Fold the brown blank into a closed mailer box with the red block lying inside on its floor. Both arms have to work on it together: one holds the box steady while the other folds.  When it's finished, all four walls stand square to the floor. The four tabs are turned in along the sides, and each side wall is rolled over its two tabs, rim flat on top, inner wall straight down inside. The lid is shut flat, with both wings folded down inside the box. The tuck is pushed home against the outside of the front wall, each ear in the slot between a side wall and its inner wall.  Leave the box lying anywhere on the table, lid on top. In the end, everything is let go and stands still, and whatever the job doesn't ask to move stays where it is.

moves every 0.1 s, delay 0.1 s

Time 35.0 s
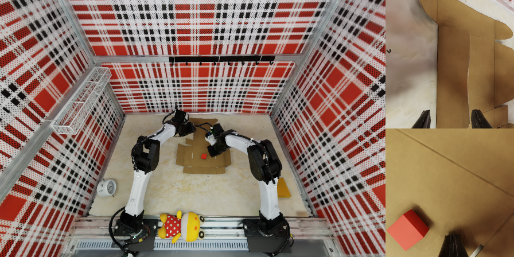C550 R531716377472595511586520546000 L500706415549576542584446499040

R526541466485501487500 L470490463488508502500
R526541466485501487500 L468490460487509503500
R525541466485501488500 L473489464489508502500
R525541466485501488500 L482497473492505501500
R525541466485501488500 L492508480495503500500
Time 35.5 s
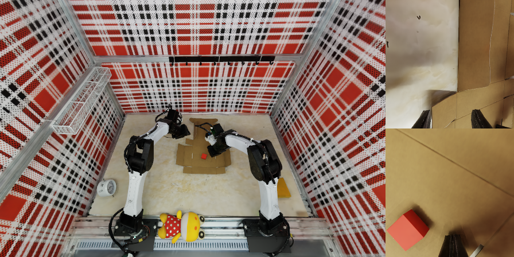C550 R531716377472595511586520546000 L491706407550581530585448499040

R526541466485501487500 L498517484496502500500
R526541466485501487500 L501520489497502500500
R526541466485501487500 L502515494
R525541466485501488500 L502515496
R526541466485501488500 L503520493
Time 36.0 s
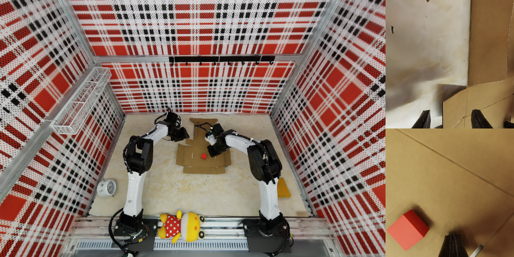C550 R531716377472595511586520546000 L491710405550582529585448498040

R525541466485501488500 L503523491497501500500
R526541466485501487500 L507520490496501500500
R526541466485501487500 L510516490496500500500
R526541466485501487500 L513511492496500500500
R526541466485501487500 L514509492496499500500
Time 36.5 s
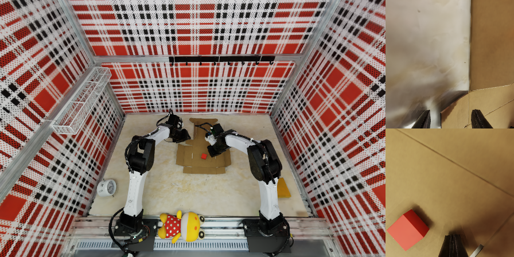C550 R531716377472595511586520546000 L494714404551581528585448496040

R525541466485501488500 L509505493496499501500
R525541466485501488500 L505500496496498501500
R525541466485501488500 L503494498497498501500
R526541466485501487500 L503491497496498501500
R526541466485501487500 L505492494495498502500
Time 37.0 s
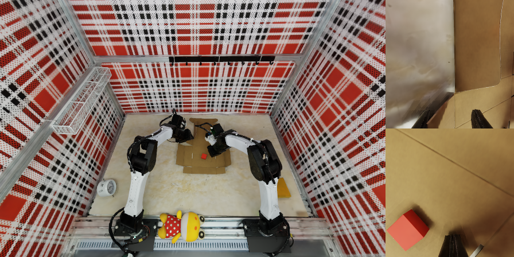C550 R531716377472595511586520546000 L498712405552580529585447495040

R526541466485501487500 L507493492495498502500
R525541466485501488500 L508494492495498502500
R525541466485501488500 L508496492494498502500
R525541466485501488500 L507497493495498502500
R525541466485501487500 L505500493495498502500
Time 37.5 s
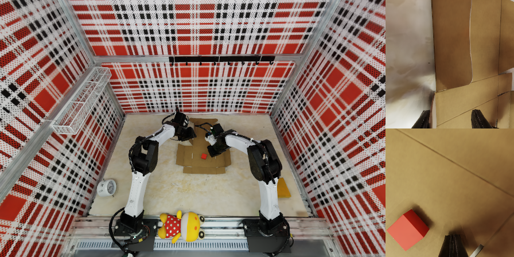C550 R531716377472595511586520546000 L503707405552580529584447495040

R526541466485501487500 L504504492494497502500
R526541466485501487500 L501506492494497502500
R526541466485501488500 L502506494495498502500
R525541466485501488500 L502506494495498502500
R525541466485501487500 L502506494495498502500
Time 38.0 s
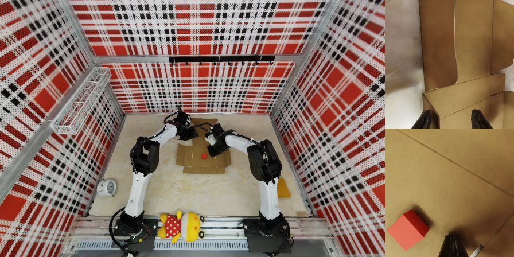C550 R531716377472595511586520546000 L506706404552580529584447495040

R526541466485501487500 L501506494495498502500
R526541466485501487500 L499506494495498502500
R525541466485501488500 L497507495495498502500
R525541466485501488500 L496507494495498502500
R525541466485501488500 L496507494495498502500
